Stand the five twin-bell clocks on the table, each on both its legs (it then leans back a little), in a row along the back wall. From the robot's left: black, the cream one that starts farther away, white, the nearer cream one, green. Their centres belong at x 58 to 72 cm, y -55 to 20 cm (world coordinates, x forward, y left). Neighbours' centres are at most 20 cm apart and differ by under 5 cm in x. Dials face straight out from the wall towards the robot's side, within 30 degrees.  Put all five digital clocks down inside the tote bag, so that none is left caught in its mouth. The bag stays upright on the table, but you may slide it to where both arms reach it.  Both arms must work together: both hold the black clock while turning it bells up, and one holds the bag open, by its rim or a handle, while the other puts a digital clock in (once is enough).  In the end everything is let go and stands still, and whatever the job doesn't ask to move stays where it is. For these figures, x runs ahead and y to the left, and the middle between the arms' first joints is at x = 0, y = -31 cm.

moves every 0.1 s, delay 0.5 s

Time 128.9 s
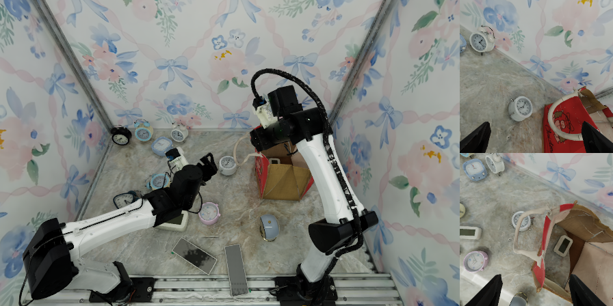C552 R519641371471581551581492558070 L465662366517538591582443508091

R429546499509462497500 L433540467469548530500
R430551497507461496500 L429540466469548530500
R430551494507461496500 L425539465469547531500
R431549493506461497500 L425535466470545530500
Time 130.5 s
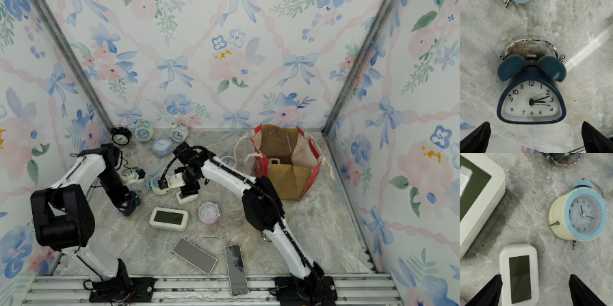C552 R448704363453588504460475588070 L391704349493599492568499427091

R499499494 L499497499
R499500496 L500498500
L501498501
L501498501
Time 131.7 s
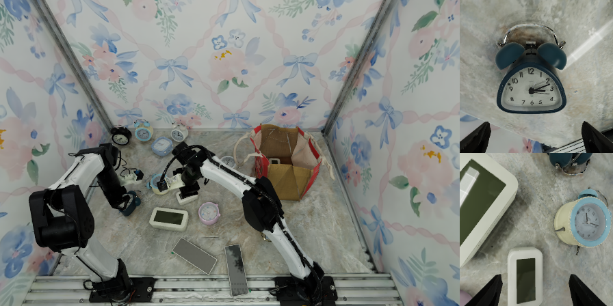C552 R447702360453588500457476587070 L389702348490599490568500426091

R500517498495500494500
R503526496494500492500
R503530495494500492500
R505532494494500492500
R505531495495501493500
R504524497497501495500
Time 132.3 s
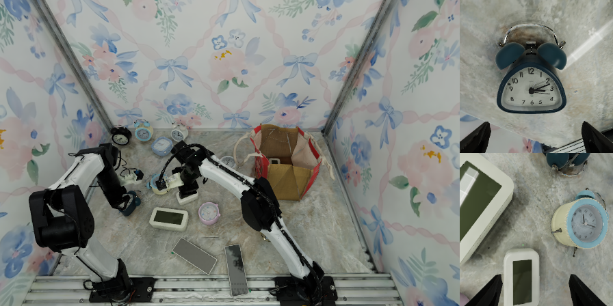C552 R446703361454589500457478587070 L389702348490599490568500426091

R504518498499501496500
R504514498
R504516498
R503512499
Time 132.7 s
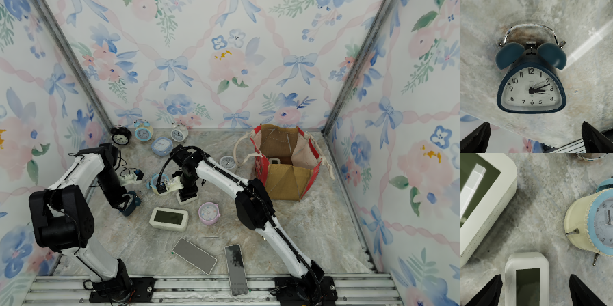C552 R446712360459591494455486588070 L389702348490599490568500426091

R501505501
R500501502
R500500502
R501501502
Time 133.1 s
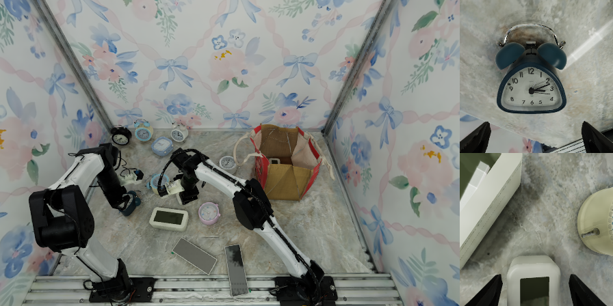C552 R447716359462592492455489589070 L389702348490599490568500426091

R501501502
hold
hold
hold
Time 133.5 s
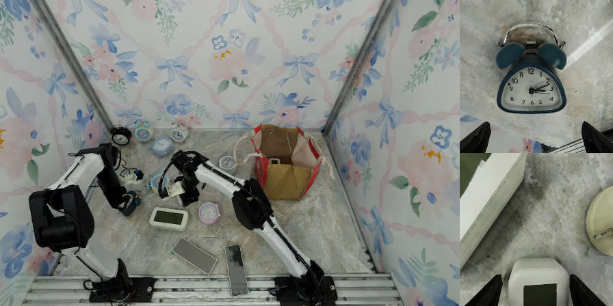C552 R447718359462592492455489589070 L389702348490599490568500426091

R501498500
R500497500
R500497500
R499495501
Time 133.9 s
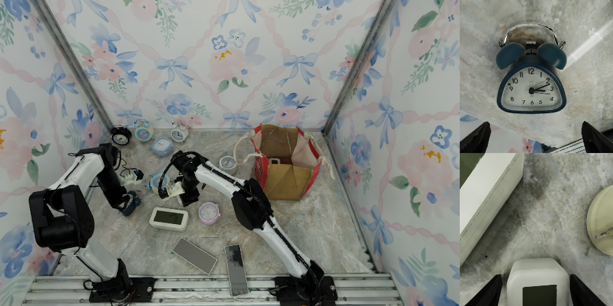C552 R448718359463593493455488589070 L389702348490599490568500426091

R499495501
R499495501
R499495501
R499495501
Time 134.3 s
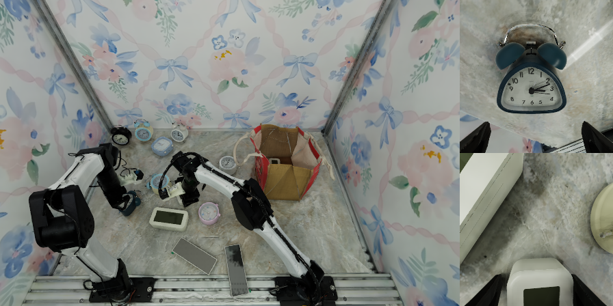C552 R448719359463593493456489589070 L389702348490599490568500426091

R499495501
R499495501
R499495500
R499495500
R499495500
R499495501
R499496500
R500497500
hold
R501501499
R501503499
R501503499
R501503499499499500468 L498506501
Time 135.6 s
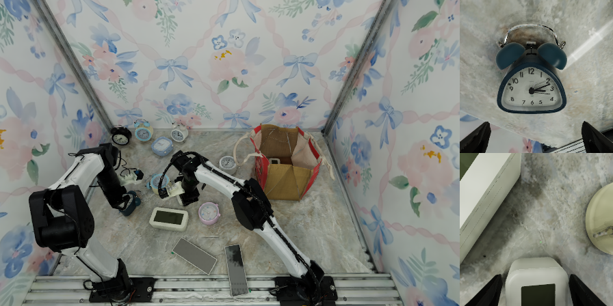C552 R447718360462593494456488589070 L389702348490599490568500426091

R501503499499499500468 L497511502
R501503499499499500482 L497516502
R501503499499500500486 L496520500
R500487499501500503485 L497520496
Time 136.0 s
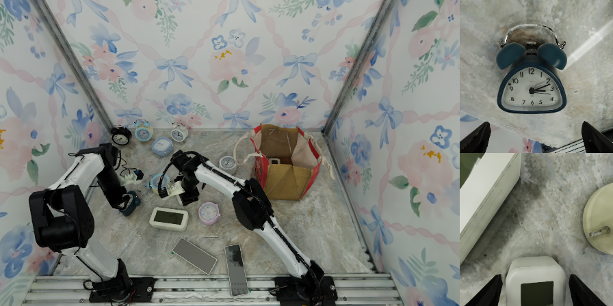C552 R447717360462592494456487589070 L389702348490599490568500426091

R500472500503500505485 L498517494497501499500
R500456500503500506490 L499513494496501499500
R498444503504500507490 L499511494496501499500
R512438505503507507490 L499510494496501499500
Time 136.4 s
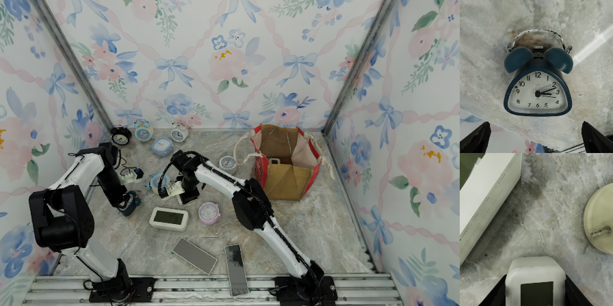C552 R448717360462593494456488589053 L388703350489599494568503426091

R527436505502515507490 L499510494496500499500
R546435505500524508490 L499509494497500499500
R555432514501531510490 L500507495
R557433521502535512490 L500503497
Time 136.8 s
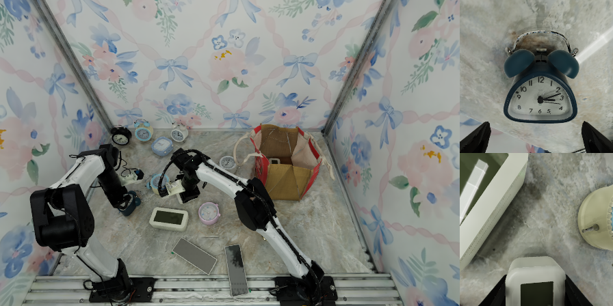C552 R448709359460591496456485588053 L388705350489599494568503426091

R556437524503537512490
R556442522502537511490
R557444521501538510490
R559444520501538510490
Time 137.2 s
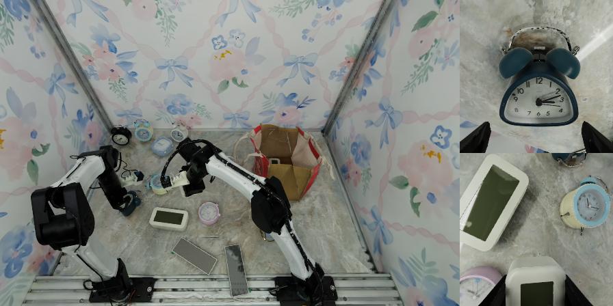C552 R460689357455589503472483594053 L387707349490599491568501426091

R562445519500539509490
R565447516499538509490
R565447515498538508490
R567446519498540509490
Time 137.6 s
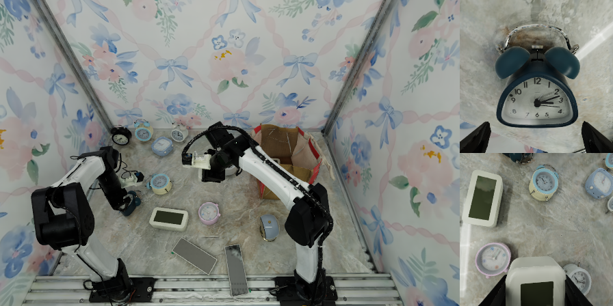C552 R479667362448583522508479597053 L387707349490599491567500426091

R570446521499542509490
R576460526496545509490
R579473531494547509490
R576501541491548508490
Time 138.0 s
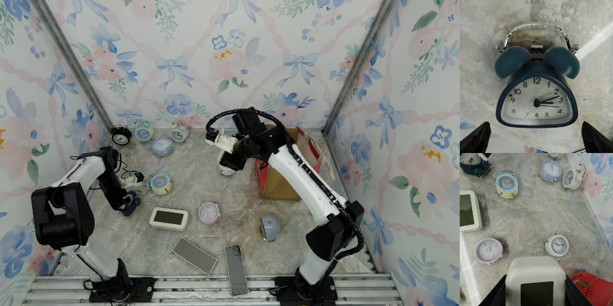C552 R498648366452578541544481588053 L387707348490599491567500426091

R570528552487547507490
R561549557485543506490
R555552559487541506490
R545540549492534504490
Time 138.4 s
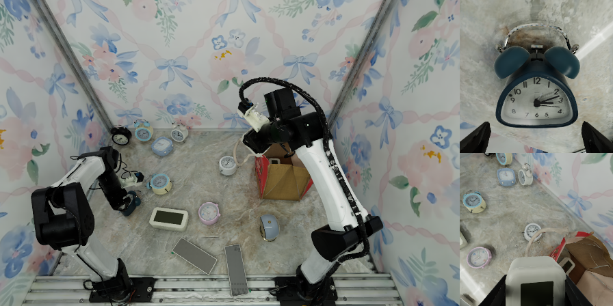C552 R521629372464572559578488562053 L387707348490599491567500426091

R536526541497528503490
R524511529501518502490
R515504520502512500490
R510502515502508499490
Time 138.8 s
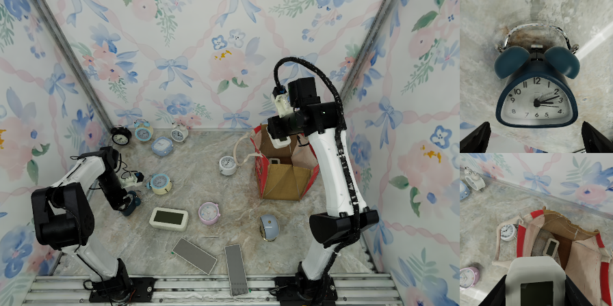C552 R540638386485580559597500525053 L387707348490599491567500426091

R508504514502506499490
R507508514501505498490
R507510514500504498490
R506509513500503498490
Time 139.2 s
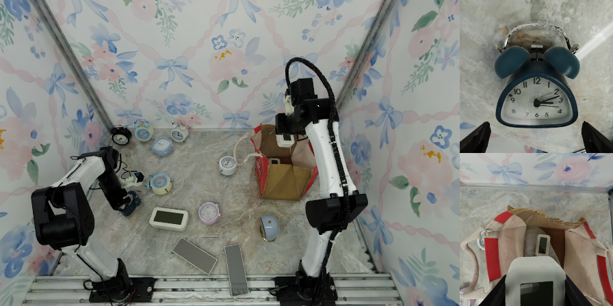C552 R547644392493582557600504506053 L387707348490599491567500426091

R505506511
R504499507502502499490
R502494504503501500490
R500493501
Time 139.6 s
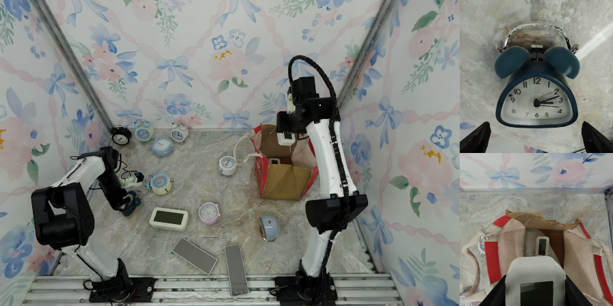C552 R548643393495582558600504503053 L387707348490599491567500426091

R500494500
R500496499
R500498499
R499499499
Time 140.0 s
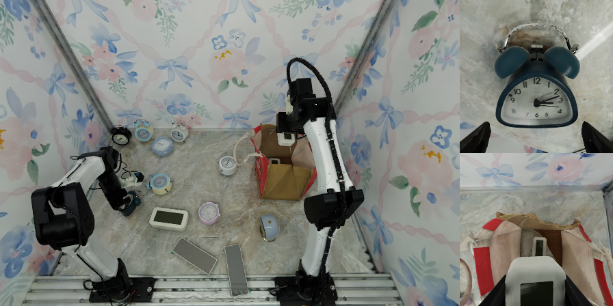C552 R549646396498582557600503500053 L387707348490599491567500426091

R499499498
R499499498
R499499498
R499499498
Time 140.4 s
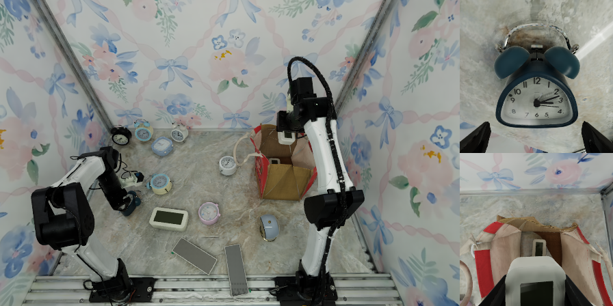C552 R550645396498581558600503500053 L387707348490599491567500426091

R499499499
R499499498
R499499499
hold
R499499499
hold
R500516495494500500490 L500506501
R500534491488500499490 L500513501
R500554486480500499490 L500519502
R500565483476500499490 L499522503
R499569482475500500490 L500525503
R499577482473500500490 L500527502
R500583481474500500490 L499518504
R500584481476500500490 L499510505
R501581480481501500490 L499504506
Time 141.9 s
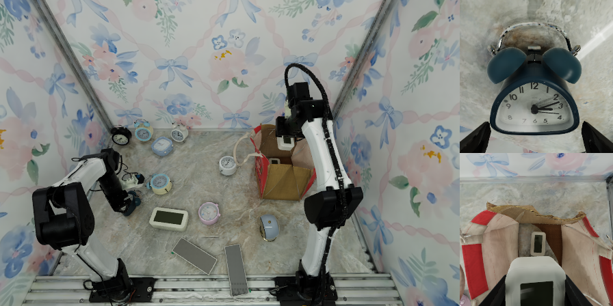C552 R550655393499588548600502500053 L388711348490599491567500426091

R501575483487501500490 L499503504
R500566484490501500490 L500503503
R500553485492501500490 L500503502
R500538491495501501490 L500502502
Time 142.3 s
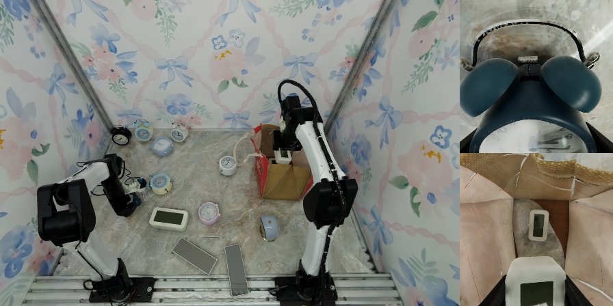C552 R550676387499597526600501501053 L388717347490599490567499426091

R499533493496501501490 L500502502
R499532494497500501490
R500534495496500500490
R500535495496500500490
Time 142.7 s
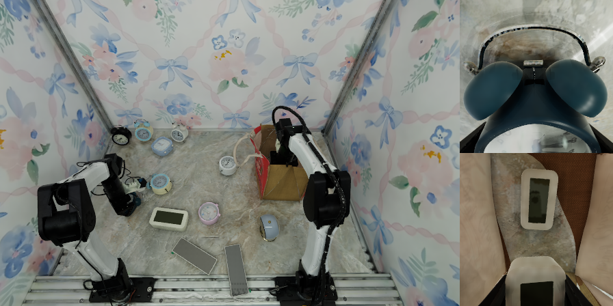C552 R550698381500599512600499500053 L388717348490599491567500426091

R500536495496501500490
R500533493495501500490
R500527492494500500490
R500520492494500500490
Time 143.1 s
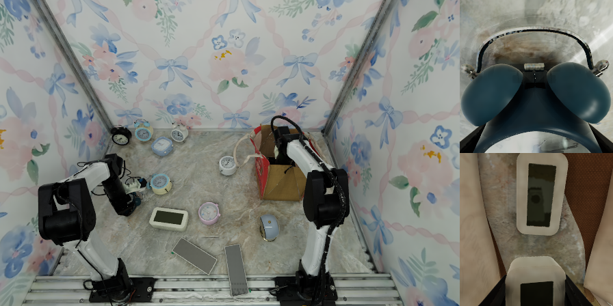C552 R550706380500599512600500500053 L388718348490599491567500426091

R500516492494500500490
R501517490493500500490
R501517489493500500490
R501515489493500500490
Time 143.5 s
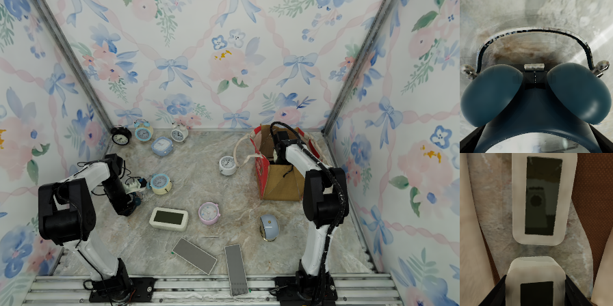C552 R550711381500599514600500500053 L388718348490599491567500426091

R501510491495500500490
R501504494497500500490
R501501495
R501500496
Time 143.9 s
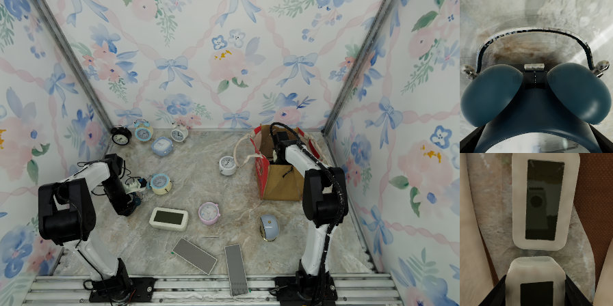C552 R550712381499599513600501500053 L388718348490599491567500426091

R501500497
hold
hold
hold
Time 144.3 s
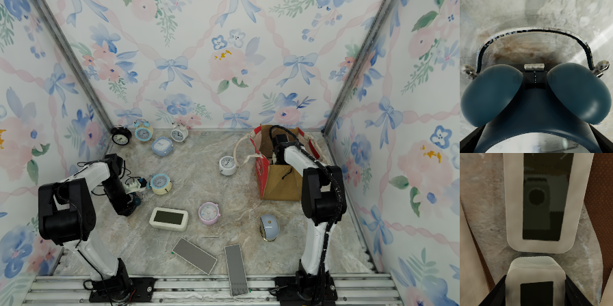C552 R550715380499600510600501500053 L388718348490599491567500426091

R500499500500500499514 L499499500500500501481
R500499500500500500512 L499499500500500501481
R500499500500500500510 L499499500500500500485
L499500500500500500485
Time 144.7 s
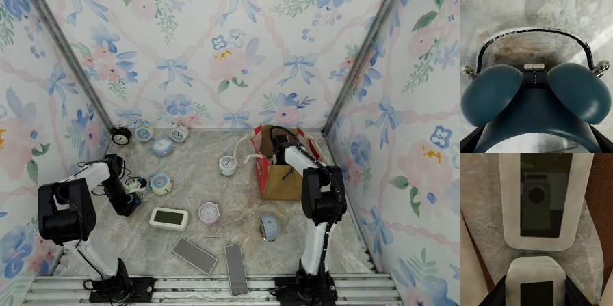C552 R550715379499600509600501500053 L388718348490599491567500426091

R500499501 L500500500500500500485
hold
R500498502
R500499501
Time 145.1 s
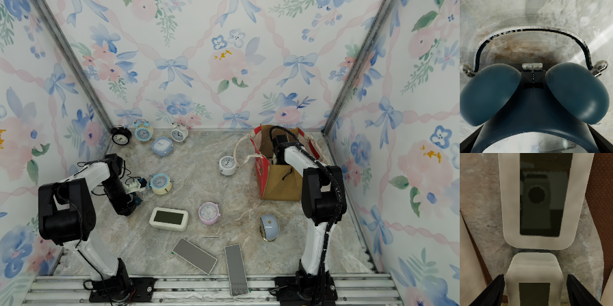C552 R550715379499600508600501500065 L388718348490599491567500426088

R500480506503500500500 L500483500
R500461510505500500500 L500467500
R499439516508500500500 L500455500
R499424520510500500500 L501448499
R500416517510500500500 L514452505503499498490
R500416512508500500500 L527457514506497495490
R501415505510500500500 L547465530512494490490
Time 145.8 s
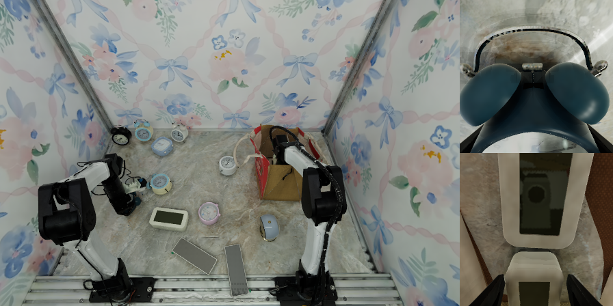C552 R550713379500600508600500500065 L387716349490599490567500426088

R502416500511500499500 L563470544517492485490
R502420494515501499500 L570474554520489482490
R503416493520501499500 L572477560521487481490
R503427492520501499500 L572481565522486480490
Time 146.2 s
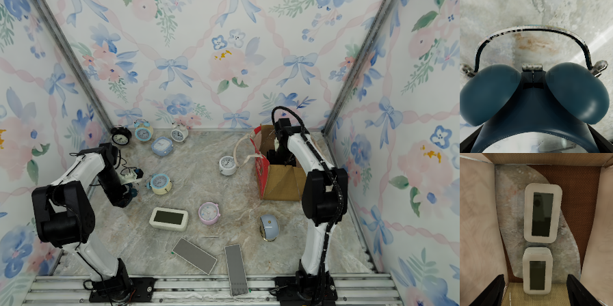C552 R549690388498598520600502500065 L388703353489599494568503426088

R502433495520500499500 L572482569523486480490
R501455498514500499500 L572482572525486480490
R501475500509500498500 L572480576527486479490
R501487501505501498500 L573480578528486479490
